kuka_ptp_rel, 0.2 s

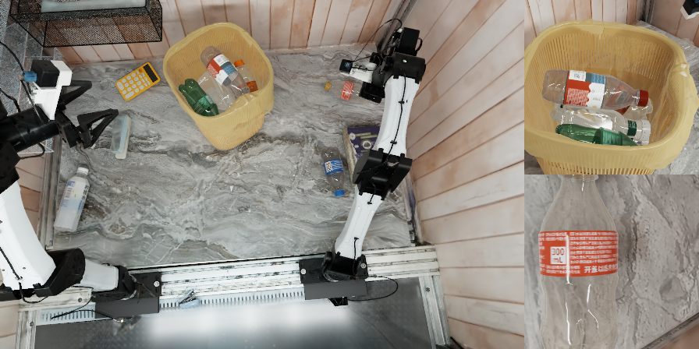R joints -19 138 145 -73 -12 -87, 530 -450 166, 43 7 -90, 86 -34 39, 81. L joints 1 98 140 -78 49 25, 350 187 488, 56 -73 -39, -78 -62 6, 80. Camera 21 -95 1075, 26 -2 -97, -8 -100 0

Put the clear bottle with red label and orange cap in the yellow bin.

R: PTP_REL {A1 -0.24, A2 0.47, A3 0.08, A4 0.21, A5 0.59, A6 -0.45}
R: GRIP(82.0)
L: GRIP(79.9)
